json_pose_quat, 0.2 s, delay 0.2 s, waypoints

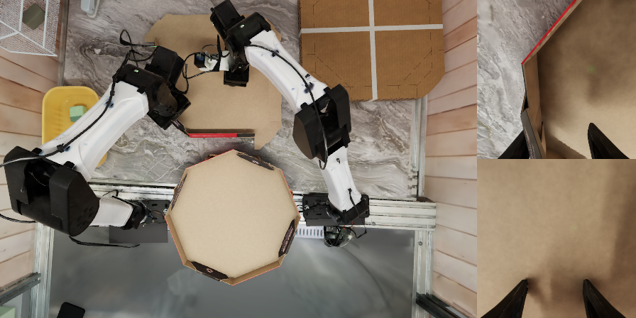R 415 2 16, 2 20 -98, 100 -6 0, 59. L 293 173 40, -1 1 -100, 70 -71 -2, 56. Camera 139 -13 739, 2 0 -100, -3 -100 0
{"right": {"position": [0.415, 0.002, 0.016], "rotation": [0.066, -0.724, -0.683, -0.073], "gripper": 0.059}, "left": {"position": [0.293, 0.173, 0.040], "rotation": [0.007, -0.925, -0.380, 0.004], "gripper": 0.056}}

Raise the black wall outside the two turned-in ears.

{"right": {"position": [0.411, 0.005, 0.001], "rotation": [0.068, -0.728, -0.679, -0.067], "gripper": 0.060}, "left": {"position": [0.296, 0.172, 0.039], "rotation": [0.008, -0.927, -0.375, 0.003]}}
